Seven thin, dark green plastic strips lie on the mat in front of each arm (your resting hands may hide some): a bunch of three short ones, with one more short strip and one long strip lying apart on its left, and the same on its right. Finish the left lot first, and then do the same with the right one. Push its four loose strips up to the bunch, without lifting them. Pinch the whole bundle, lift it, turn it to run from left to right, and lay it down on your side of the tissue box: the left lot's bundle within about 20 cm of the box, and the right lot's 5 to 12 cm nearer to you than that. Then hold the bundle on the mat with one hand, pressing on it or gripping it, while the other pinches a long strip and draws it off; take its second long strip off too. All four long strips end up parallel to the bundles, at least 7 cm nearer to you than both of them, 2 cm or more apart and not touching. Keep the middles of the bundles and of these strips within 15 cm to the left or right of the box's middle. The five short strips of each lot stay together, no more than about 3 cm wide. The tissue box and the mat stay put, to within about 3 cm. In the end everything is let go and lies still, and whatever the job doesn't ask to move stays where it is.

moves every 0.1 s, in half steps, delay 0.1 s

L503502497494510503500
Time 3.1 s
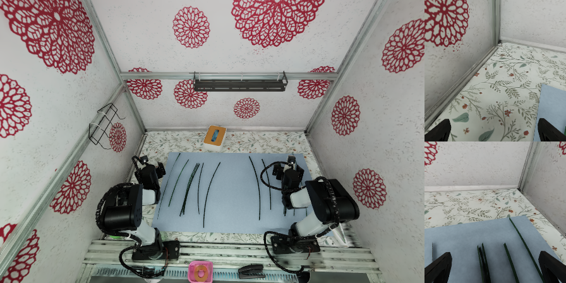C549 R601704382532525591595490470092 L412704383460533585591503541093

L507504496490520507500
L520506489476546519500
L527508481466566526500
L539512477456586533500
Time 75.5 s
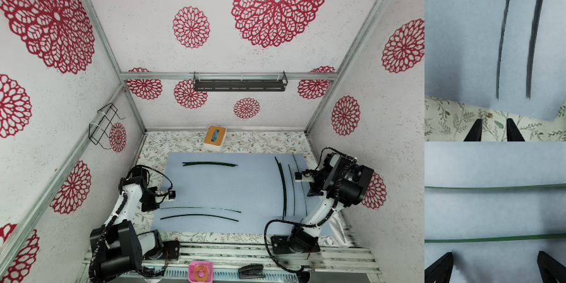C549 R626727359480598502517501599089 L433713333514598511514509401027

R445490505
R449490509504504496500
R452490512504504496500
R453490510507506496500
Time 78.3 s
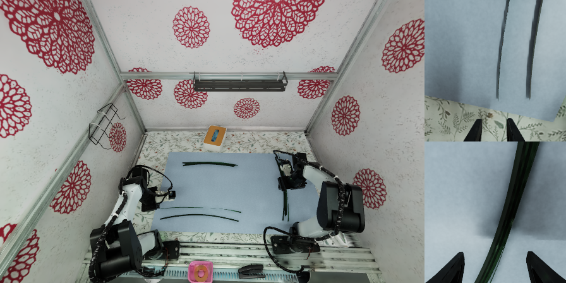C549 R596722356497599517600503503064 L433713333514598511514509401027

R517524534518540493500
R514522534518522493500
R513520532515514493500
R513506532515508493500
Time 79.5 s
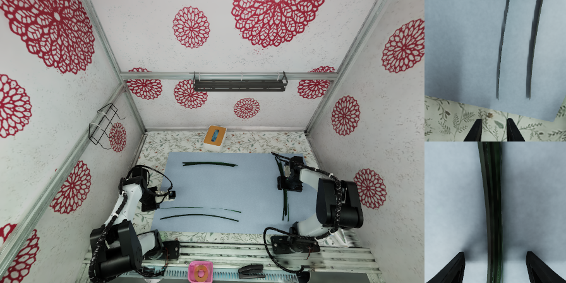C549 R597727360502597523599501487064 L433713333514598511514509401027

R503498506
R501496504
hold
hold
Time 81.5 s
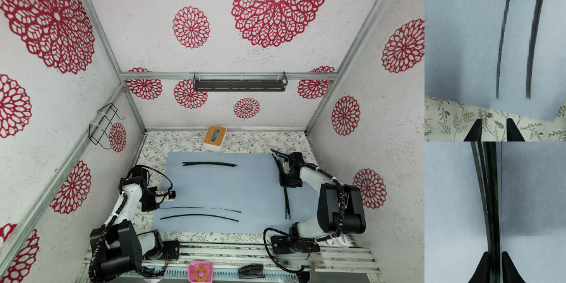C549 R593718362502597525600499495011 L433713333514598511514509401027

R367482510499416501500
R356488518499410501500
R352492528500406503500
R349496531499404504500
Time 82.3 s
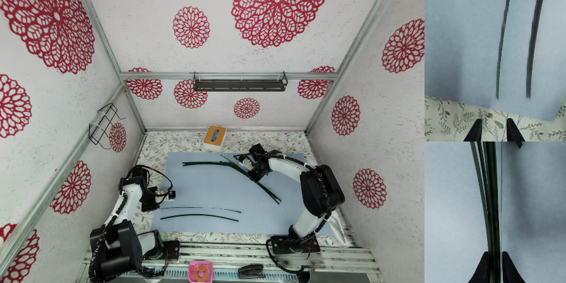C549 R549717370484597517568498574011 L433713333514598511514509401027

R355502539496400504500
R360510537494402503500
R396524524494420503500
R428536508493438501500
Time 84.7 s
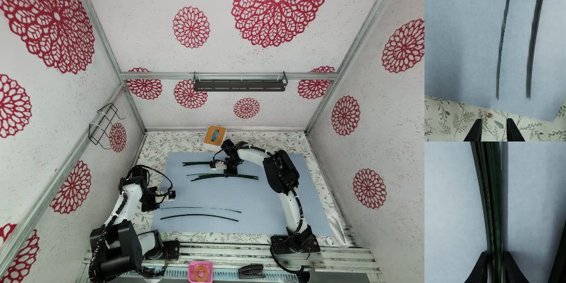C549 R518727380475597500504501600016 L433713333514598511514509401027

hold
hold
R501498501500500500519
R501498501500500500519
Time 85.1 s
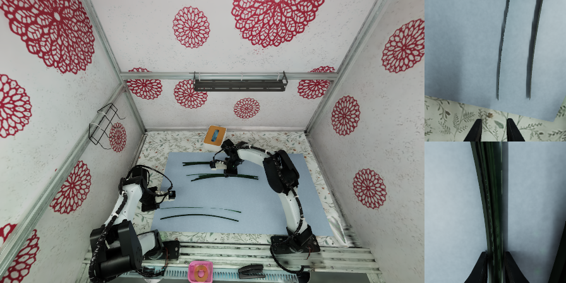C549 R518727380475597500504501600021 L433713333514598511514509401027

R501498501500500500509
hold
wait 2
R500474503504500501500 L511502514
R500448503507500504500 L521502530
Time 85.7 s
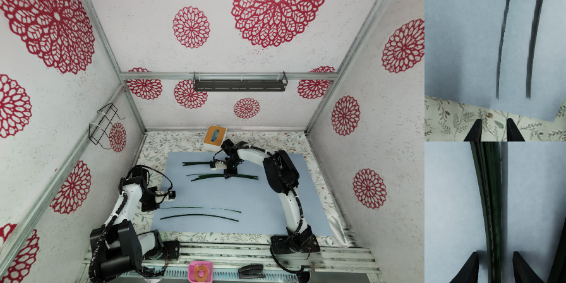C549 R518727380475597500504501600035 L433713333514598511514509401027

R513432501507502504500 L547502572499496499500
R528418500509506506500 L567502608499492499500
R564422498509510506482 L583502638501486499500
R599436496507516504482 L588504648503482497500
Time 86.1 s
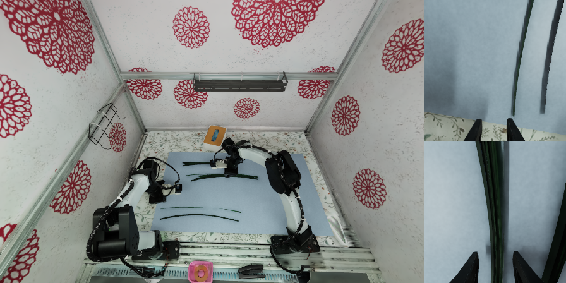C549 R520720380474597502504499600026 L443714346516599507511505401027

R626470492504518501480 L586508644503480497500
R629492489503518500489 L585512639501480496500
R595510489504512501489 L566524604500482497500
R564516495507506501495 L549532573501486499500
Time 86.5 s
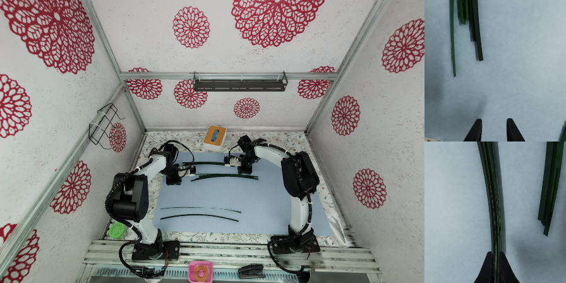C549 R541719378476597502516502599000 L457716369517598509517506402027

R528514503510502504500 L523532534500490500500
R511510506510500504500 L511528517500492500500
R501498507510500504500 L506516511
R501492507509500503500 L504510507
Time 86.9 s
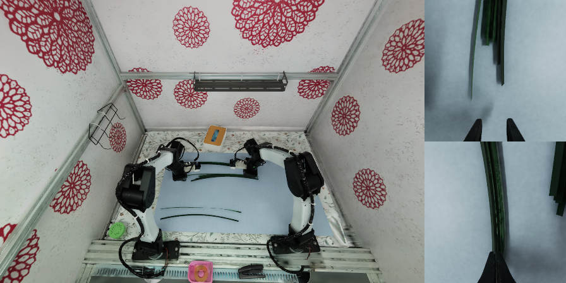C549 R544723377476597504516500599000 L460719373517598509522505403027

R503490503506500503500 L503508503
R506492500 L501510501
R506492500 L503510500
R506490500 L503510500
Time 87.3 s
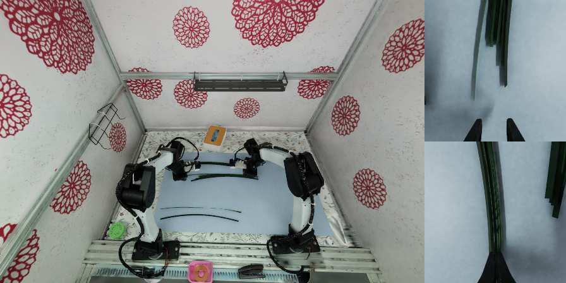C549 R544723378475597505516499599000 L460719373517598509523505403027

R504490499 L501510499
R503490500 L501508499
R501490501 L500506497
R500494500 L500504497
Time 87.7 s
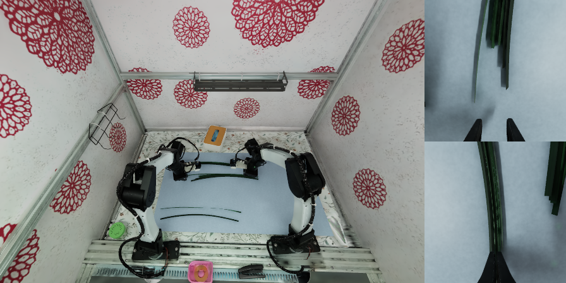C549 R545722378474596506516498599000 L460720373517598509523505403027

hold
L499502496
L499502496
L499502496
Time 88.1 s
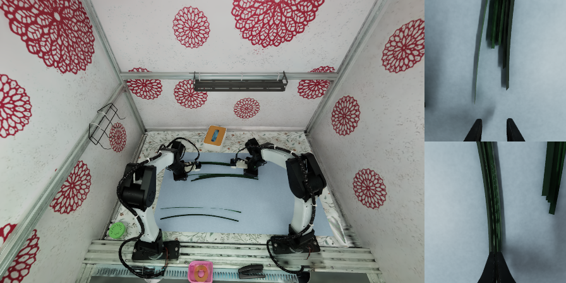C549 R545722378474596506516498599000 L460720373517598509523506403027

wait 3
R501506501
R501512501499502499500
R501512501
R503516500496500499500
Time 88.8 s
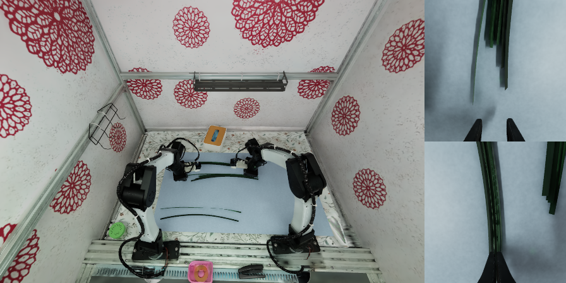C549 R545722378474596506516498599000 L460721373517598509523505403027

R504520499
R504522496494502497500
R504526496491500497500
R506530494491500497500
R506534494490500496500
R506536494490502496500
R504538493489502494500
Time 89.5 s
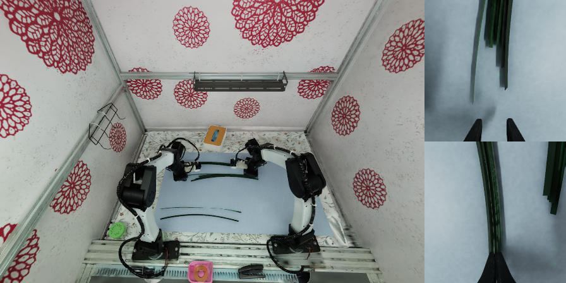C549 R545723378474597505516499599000 L460721373517598509523505403027

R504536493490500496500
R504536493490500496500
R504534493490500496500
R506536491490502496500
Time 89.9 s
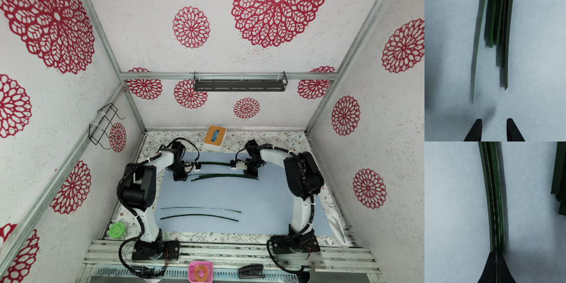C549 R545725377475597504516500599000 L460721373517598509523505403027

R506536491489500494500
R507540490489500494500
R500500500500500500500
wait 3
L514502500499498499500
L527504498
L542506497496496499500
L547508498496494499500
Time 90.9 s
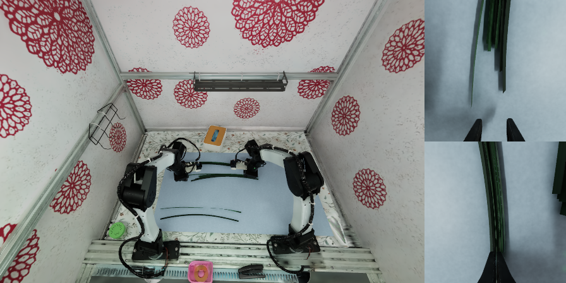C549 R545725377475597504516501599000 L463721372517598508522504403027

L542508502496492499500
L530504510499490499500
L520504514499490499500
L514508514497492500500
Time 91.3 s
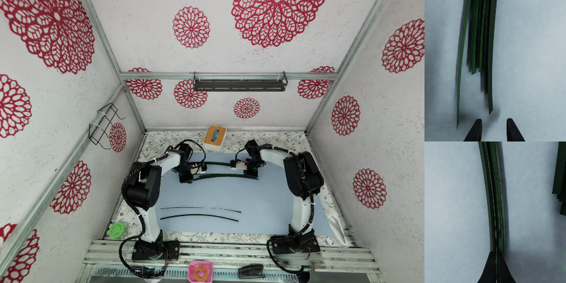C549 R545725377475597504516501599000 L468723371517598505524501403027

L514512514497494500500
L513510513
L510508513499496499500
L507510513497498500500
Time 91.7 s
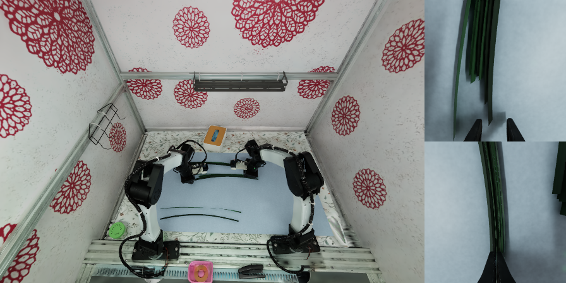C549 R545725377475597504516501599000 L469725371516599503525499403027

L506510514
L507506513
L506500511
L506496511
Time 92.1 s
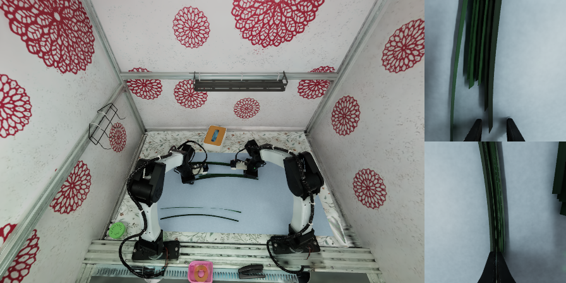C549 R545725377475597504516501599000 L469727371516599502525498403027

L506496511
L506496511
L504498510
L504500504
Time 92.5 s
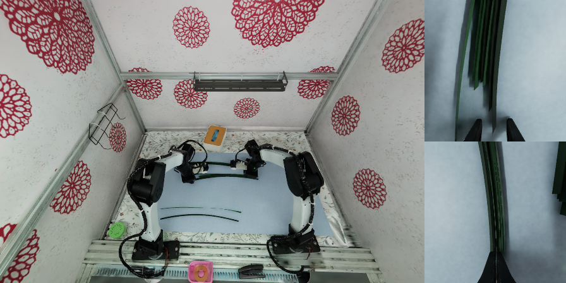C549 R545725377475597504516501599000 L470726372516599503525499403027

hold
hold
hold
hold
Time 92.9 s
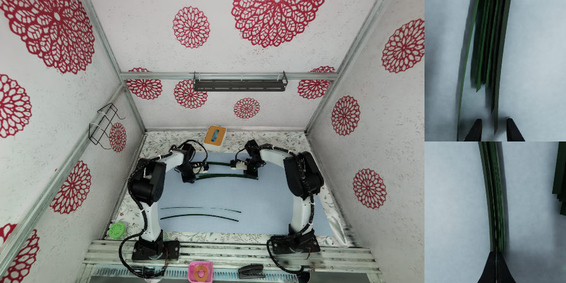C549 R545725377475597504516501599000 L470727373516599503526499403027

hold
L500500500500500500473
L500500500500500500473
L500500500500500500491
hold
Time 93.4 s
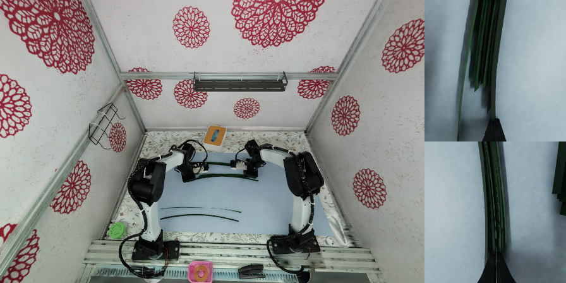C549 R545725377475597504516501599000 L470726373516599503526499403000

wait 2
R500502500 L489494497
R501504499 L480486495
L453482490
L431478485
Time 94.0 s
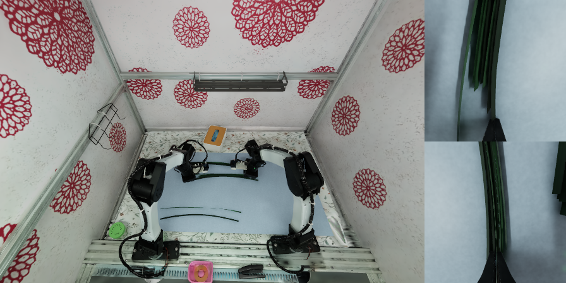C549 R545725377475597504516501599000 L469726373516599502526498403000

L408478480
R501504499 L405480474
L411484471503506500500
L416490471503508500500
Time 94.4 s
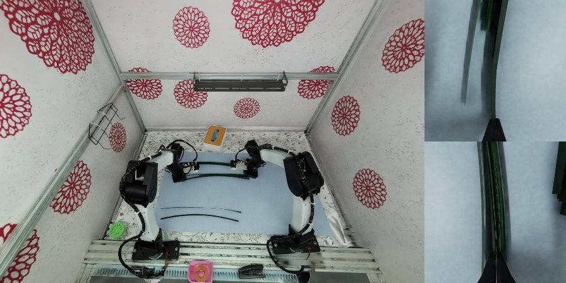C549 R545725377475597504516501599000 L456725371516599503530498404000

L432466461503510500500
L447440454504512499500
L463438421503514500500
L469452391500516500500
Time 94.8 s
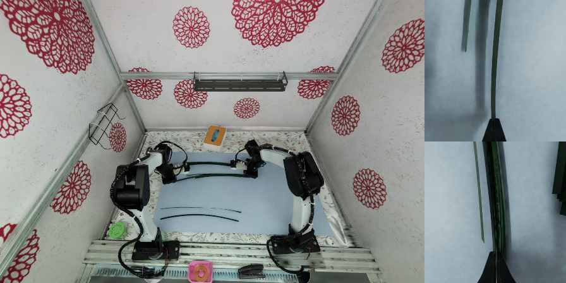C549 R545725377475597504516501599000 L444719367515599506528501404000

L473484364494516500500
L472502363494516500500
L478520391497514500500
L484530422500512500500
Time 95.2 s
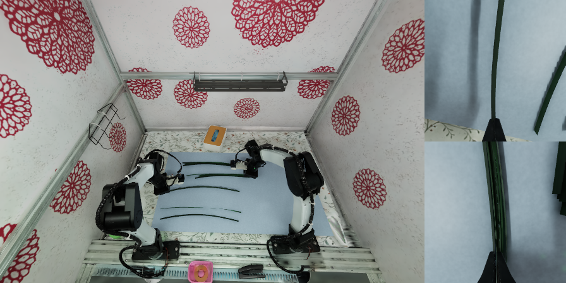C549 R545725377475597504516501599000 L440718347515599502523499403000

L493540459500510500500
L494544483503506500500
L496536499506504500500
L494532500
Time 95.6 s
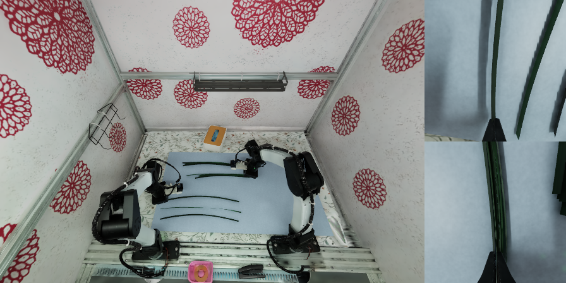C549 R545725377475597504516501599000 L439724342515599501521498402000

L496520499
L496512496
L496508493
L497508489
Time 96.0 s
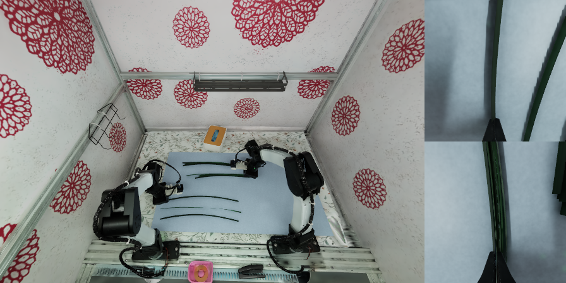C549 R545725377475597504516501599000 L439725343515599503520500402000

L497508489
L499506490
L497502494
hold
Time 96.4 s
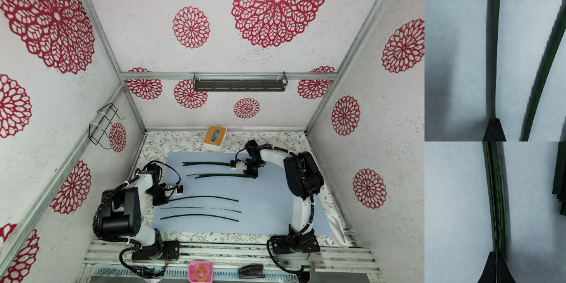C549 R545725377475597504516501599000 L439726342516599502520499402000

hold
hold
hold
hold
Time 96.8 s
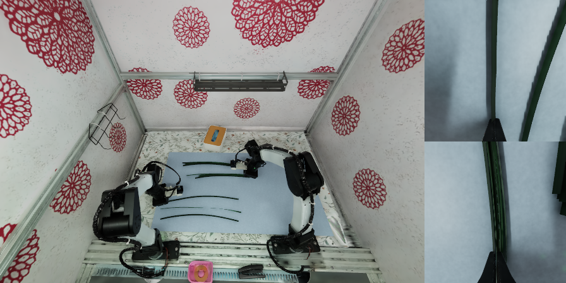C549 R545725377475597504516501599000 L439727342516599502519499402000

hold
hold
hold
hold
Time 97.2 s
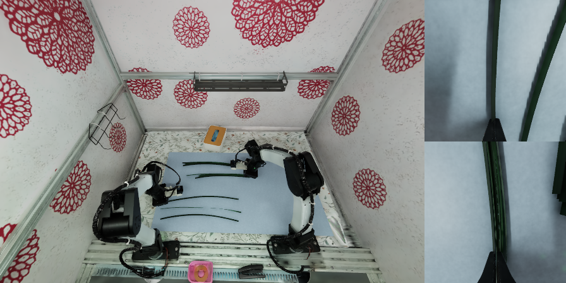C549 R545725377475597504516501599000 L439726342516599502519499402000

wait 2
L499500501499508501500
L500500500499516501500
L500500500500514500500
L500498500500510500500
L500498503499506501522
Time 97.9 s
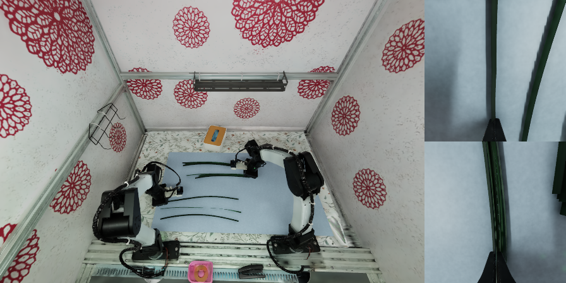C549 R545725377475597504517501599000 L439726342516599502515500401000

L499500501499504501522
L503498503499502499515
L506498503
L506498503
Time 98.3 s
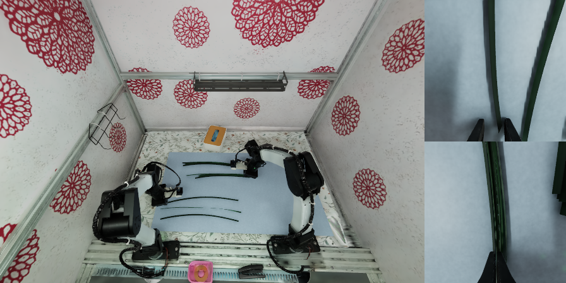C549 R545725377475597504517501599000 L438727341514599502513500401022

L506498503
L507478504506500497500
L506458503513500498500
L516446518513500498500
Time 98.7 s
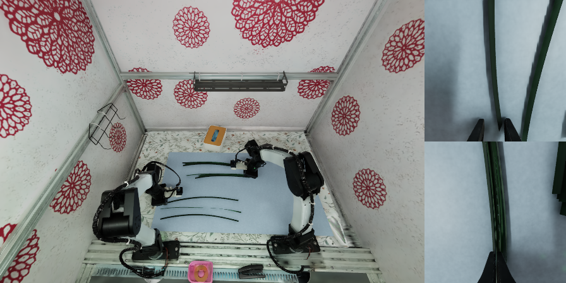C549 R545725377475597504517501599000 L438726341514599502513500401022

L526440534508500497500
L552458570501500496506
L571478593494498494506
L589496612491496494509
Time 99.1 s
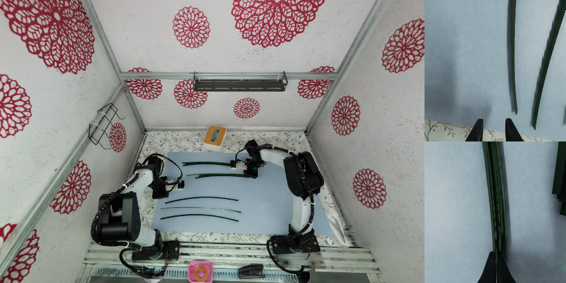C549 R545725377475597504517501599000 L442717350513599507510506401026

L592500621491492494506
L590502622493490496507
L587506619493490496505
L567520586491490497500
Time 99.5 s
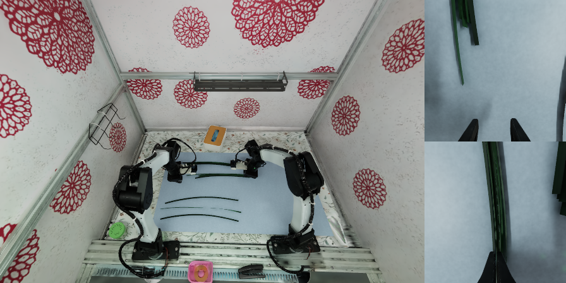C549 R545725377475597504517501599000 L458717375515599504508503400037

L549532556491490497500
L524542515491492497500
L511544503494492497500
L508538500497494497490
